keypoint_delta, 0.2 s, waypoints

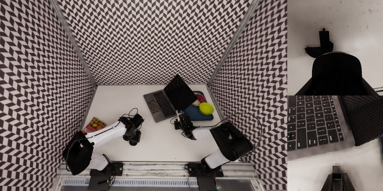R 245 858 434, -10 70 71, 99 -1 15, 13. L -88 812 281, 8 100 5, 98 -7 -19, 58. Camera 874, -2 78 63, 100 3 0

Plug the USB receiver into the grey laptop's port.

R501496504513489511487490507 L492506492442507492521496477
